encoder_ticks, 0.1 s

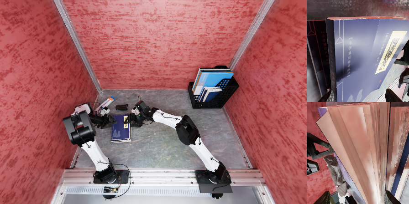R joints 49 144 119 -23 -38 60, 322 235 83, -13 80 -59, 4 -59 -81, 60. L joints 29 115 79 -73 43 31, 320 345 87, 11 -71 -70, 4 -70 71, 59. Camera -119 62 883, 63 -1 -78, 0 -100 1
2608,3692,3402,1792,1612,2726,60,2376,3359,2951,1219,2535,2396,59

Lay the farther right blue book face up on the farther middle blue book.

2618,3702,3389,1867,1610,2725,59,2376,3374,2916,1210,2551,2403,59
